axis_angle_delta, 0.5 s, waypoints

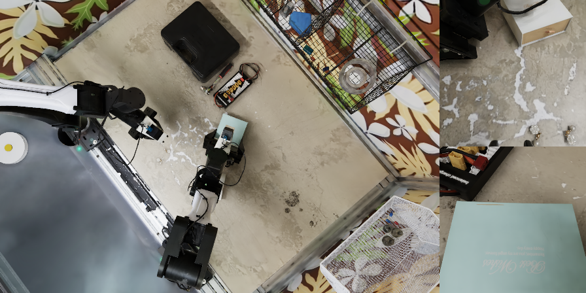R 374 -67 23, 73 40 -56, 50 -87 4, 94. L 202 61 104, 20 -73 -65, -96 -27 1, 21. Camera 278 -135 924, 6 7 -100, 77 -63 0

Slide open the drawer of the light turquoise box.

right position: -0.5 0.1 0.1; rotation: 0.98 -0.06 0.21 2.5; gripper: 9.5
left position: 0.0 0.0 -0.1; rotation: 0.47 0.84 0.28 0.2; gripper: 2.1
